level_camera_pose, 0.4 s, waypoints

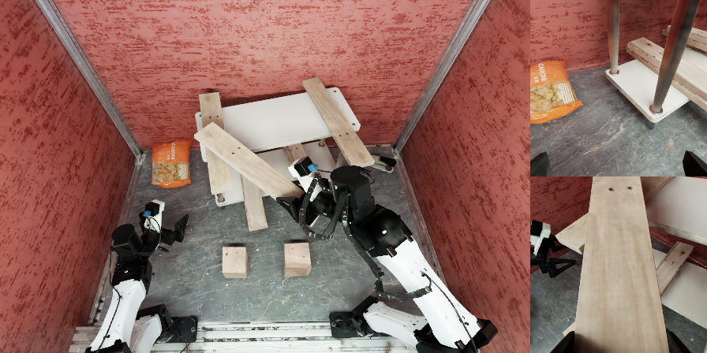R 48 610 358, -73 43 54, 63 10 77, 61. L -309 815 405, 34 27 90, 94 -1 -35, 93. Camera 1005, -1 83 56, 100 2 0
R512653339427543554563510577061 L423704351534527590594499465093

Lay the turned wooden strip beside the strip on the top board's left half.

R508643356446538575582504557047
